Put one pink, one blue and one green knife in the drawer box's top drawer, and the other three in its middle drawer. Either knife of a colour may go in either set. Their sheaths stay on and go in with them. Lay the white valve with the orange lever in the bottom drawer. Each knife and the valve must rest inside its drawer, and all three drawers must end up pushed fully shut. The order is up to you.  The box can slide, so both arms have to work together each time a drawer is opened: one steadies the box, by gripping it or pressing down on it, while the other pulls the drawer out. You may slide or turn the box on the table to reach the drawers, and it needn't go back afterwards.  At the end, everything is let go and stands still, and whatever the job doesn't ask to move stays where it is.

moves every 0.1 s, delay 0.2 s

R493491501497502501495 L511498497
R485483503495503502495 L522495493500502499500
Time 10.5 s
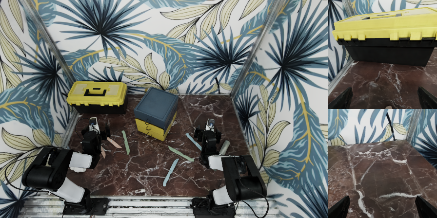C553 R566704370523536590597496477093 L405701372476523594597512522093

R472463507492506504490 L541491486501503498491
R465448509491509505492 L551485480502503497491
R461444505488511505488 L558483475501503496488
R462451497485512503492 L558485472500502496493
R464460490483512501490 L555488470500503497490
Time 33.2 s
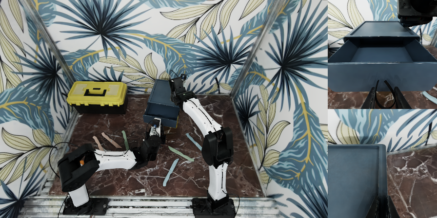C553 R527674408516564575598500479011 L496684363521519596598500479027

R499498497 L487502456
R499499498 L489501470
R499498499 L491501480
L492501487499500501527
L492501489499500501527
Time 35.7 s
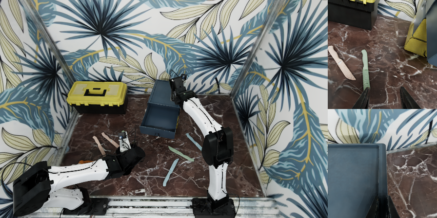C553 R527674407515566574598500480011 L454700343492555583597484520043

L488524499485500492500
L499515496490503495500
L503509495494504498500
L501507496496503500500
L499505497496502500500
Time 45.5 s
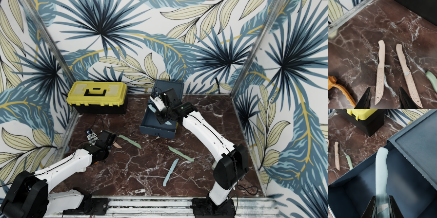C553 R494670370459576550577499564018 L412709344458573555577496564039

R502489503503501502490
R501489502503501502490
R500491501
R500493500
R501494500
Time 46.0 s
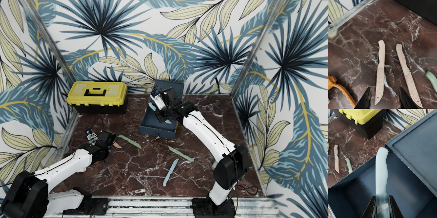C553 R494668371459575552578499563018 L412709344458573555577496564039

R501495499
R501496499
hold
hold
R500503500
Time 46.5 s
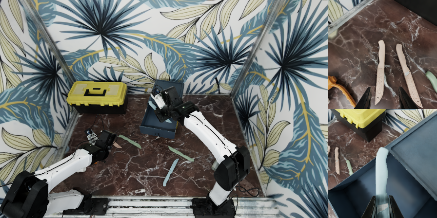C553 R495665371458573554578498563018 L412709344458573555577496564039

R500503500
R500503500
R499503500
R500503500
R500503500
R500503500
R499503500
R503511498497500498490 L496508504499501500500
R507519496495501497490 L492516507
R507531495492501495490 L487528513497502501500
R506541495490501494490 L485534520498503501500
R504542498490501493490 L487533524499504500500
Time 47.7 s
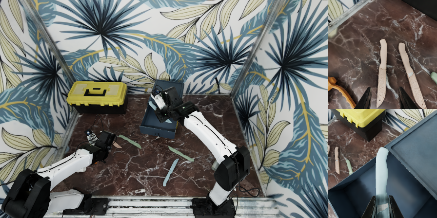C553 R495667370459574553578499563018 L410713344457574552576498565039

R504546499490501493490 L490529526502505500500
R503545500490501493490 L496519524504505499500
R504541499491501493490 L499513522506505499500
R503528500494501495490 L501509519506504499500
R503521499495501496490 L499512513504503499500
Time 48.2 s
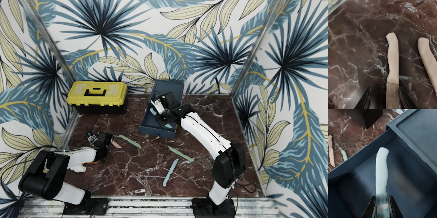C553 R495678369463580546578500563018 L403727348457576548577504564039

R503517499496501497515 L500507511503502499490
R503516499496500497515 L500506505501502499490
R503516499496500497512 L501506500499502499494
R503516499496500497500 L502506499
R503514499496500497500 L502506499
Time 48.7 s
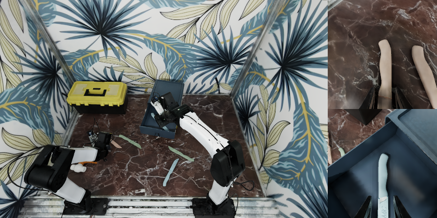C553 R496680369464582545578500562031 L403729352457573553578500563030

R503511499497500498500 L501506498
R503506498 L501506498498501499470
R502502498 L501506497498501499470
R501500498 L502505497498501498483
L502505497498501498483
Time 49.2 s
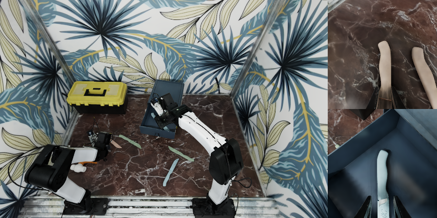C553 R496684370466584543578500562031 L403729353457573553578500563018

L502505497497501498483
R500488500503500502500 L502505496497501499490
R500476500505500504500 L502505496497501499490
R500459500509500507500 L502494496
R499442500513500510500 L502484496
R514436494515499511500 L507468499497503498490
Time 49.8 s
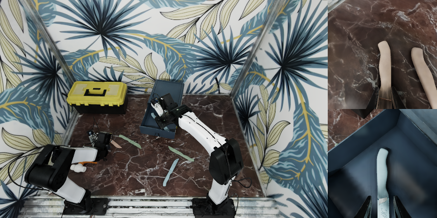C553 R496685369467584542578500562031 L403729353457573554578500563018

R527438489515497512500 L510452502498506499490
R546454480511495509500 L525439512499515499490
R556471473507492506500 L538431520500524499490
R557488467505487504500 L549430522499531500490
R555500461504483503500 L553433519498534501490
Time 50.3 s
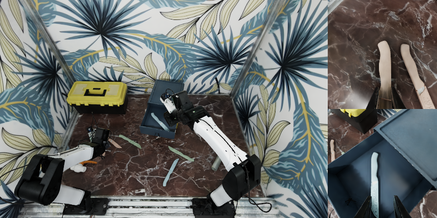C553 R509668366460574553579500561031 L408719353466579552584499555018

R544517456505478504506 L554434516499535502490
R534528454506475505506 L555433515500535502490
R520541455506474506505 L556431515503535503490
R510545460508476506500 L557432515505535503490
R502548464509478506500 L557436514505535503490
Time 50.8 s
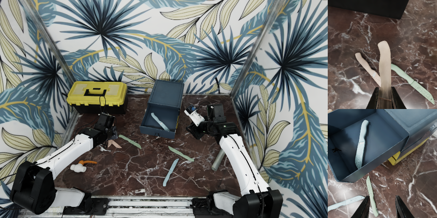C553 R535676351452573548572502569036 L429698360494582557599497515018

R499548468510481505500 L557438513506535503490
R498545473511484505500 L558436513507536502490
R499543477511486504500 L560435512509536500490
R499532484512488504500 L563438511509537499490
R498522490512490504500 L566441509509538499490
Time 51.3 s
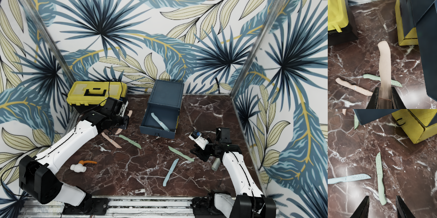C553 R540703334441572537559507581037 L453678366520581555595497470018

R496507498511491503500 L571453507509539499490
R494498502508493503500 L574462504509539498490
R494493503507495503500 L571482498508536498490
R494493502505496504500 L567496495508532498490
R494493501503497504500 L554500494507525497490
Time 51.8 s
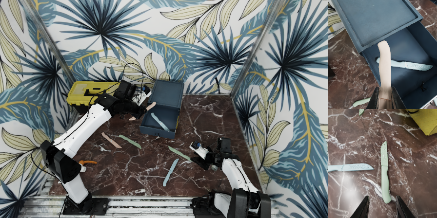C553 R541712330438569537553502585037 L480665372546578542571496430018

R494494499502497504500 L545495497508520496490
R496495499501498503500 L529482503510512495490
R497497499 L518472505511507494490
R498498499 L511468506512503494490
L509468507511502494490
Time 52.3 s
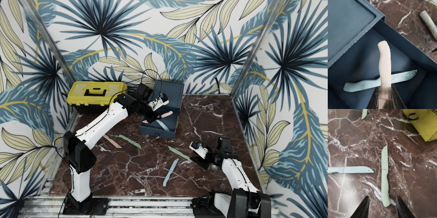C553 R540711330435567537550500586037 L496675368555580525549493413018

L509469507511501495490
L508469506511501495490
L507472506510500495490
L504479504507500497490
L500484502505499498490
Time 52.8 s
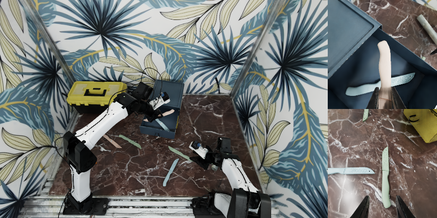C553 R539711330435566537550500587037 L498672369558577526547495412018

L498486501504499499490
L497491500
L498496499
hold
L500502500
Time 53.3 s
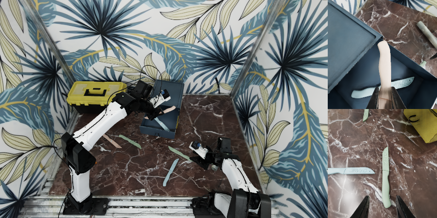C553 R539711330435566537550500587037 L499667370560574531546499411018

L500502499
L500502499
L500502500
L500502500
L500502500
L500502500
hold
L500502500
R496507505 L499511500498499502490
R491514509 L498520500497498505490
R484526516500500500500 L498531499495498507490
R479535519 L498542499494498509490
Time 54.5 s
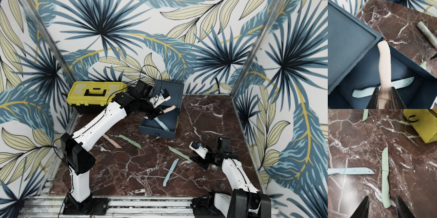C553 R539711331435566537550500587037 L499666370559574532547500412018

R480535523502501499500 L498549499492499510490
R483530527505502499500 L498553500492499511490
R489522525507503499500 L499550501492499510490
R493518520507503500500 L498548499492499510490
R496515515506502500500 L498539498494499508490
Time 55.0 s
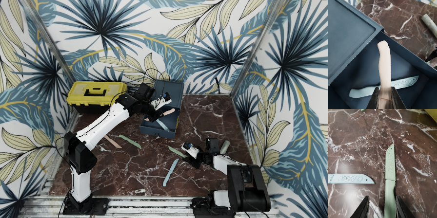C553 R531723334433568531547505588037 L499672370555578531548501412018

R496515512505502500500 L497532497494500506490
R497510508504501500492 L497527498495500505514
R498506505504501499492 L497524499495500505514
R500505501501501499495 L497524499495500504512
R500505499 L497524499495500504500
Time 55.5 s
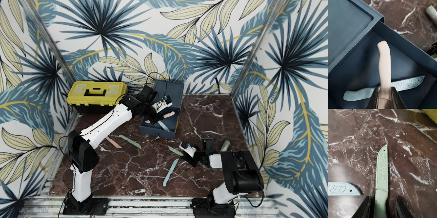C553 R529729339434566536549501587035 L499678370551581529548501412018

R500505499 L497522498496499504500
R500505499 L497516498497499503500
R500505498500500499470 L498508499
R501505497499500499470
R502505497499500499486
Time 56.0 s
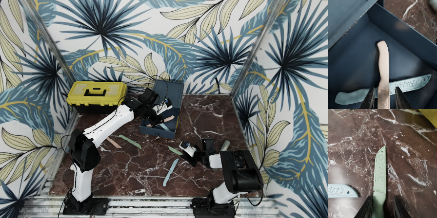C553 R529729340434565538549500587023 L498684370548584526548500412030

R502505497498500499485
R502505497498500498485
R502505497498501498490 L500487500501500497500
R502505496497501498490 L501475500503500494500
R502494496 L501456500506500489500
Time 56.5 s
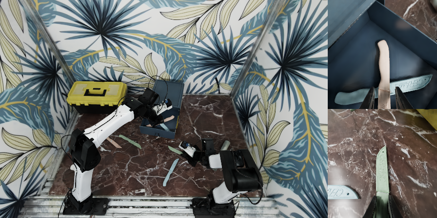C553 R528729340433564538549499587016 L498684370548584526548500412030

R502483496 L501438500509500484500
R505466499499503499490 L497432481512492480505
R508453503500506500490 L491432461515483477505
R520438515503515503490 L484447442516474477509
R532430522504524504490 L488453437519468477507
R539427524504530505490 L486467442521465477511
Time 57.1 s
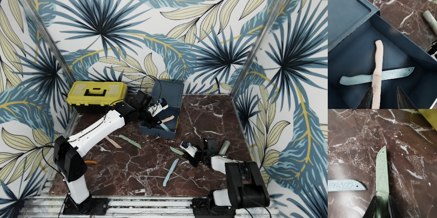C553 R531723338438568538553500585016 L494675360554577535555500417036

R538425524503531506490 L479481450522461477507
R528421525505526508490 L474496461523458478512
R520416527506522508490 L472503468525457477509
R507412527509515509490 L484507497527457477512
R499409528511511509490 L494510520528458477508
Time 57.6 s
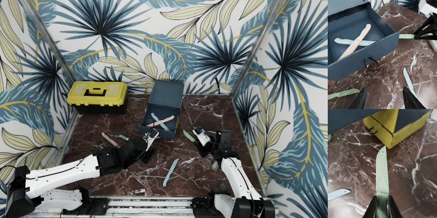C553 R545698346454565560579498562016 L489677328549557566577506437054

R481413527511505509490 L503503537526463478508
R466418527510500508490 L507498537523471480505
R447437526506495505490 L504482526517481482500
R438452524504494503490 L501473516512487484500
R432470521502493501490 L496473510508492488500
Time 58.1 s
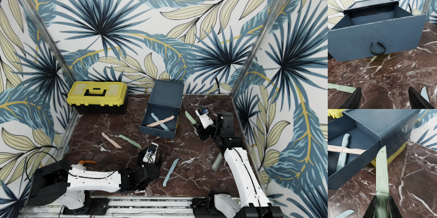C553 R540672357456559568584500554016 L491691331525532591595510470067

R431479519500493500490 L496479507505494492500
R434483519501493500490 L496485506503496495500
R436482519502493500490 L496488505502496497500
R448479516503494502490 L497489504502497497500
R457475515504495503490 L499490503502498498500
